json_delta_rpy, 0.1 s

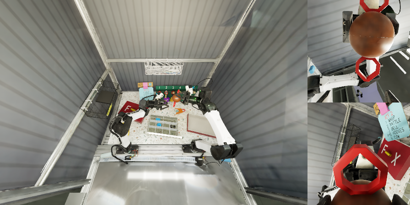R 300 -134 387, 44 88 -18, 24 -31 -92, 66. L 262 -51 334, -22 -95 22, -21 27 94, 62. Camera -147 49 897, 61 1 -79, -1 -100 -2

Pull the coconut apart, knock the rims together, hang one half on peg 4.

{"right": {"grip": 0.27}, "left": {"position": {"x": 0.0, "y": 0.2, "z": 0.5}}}
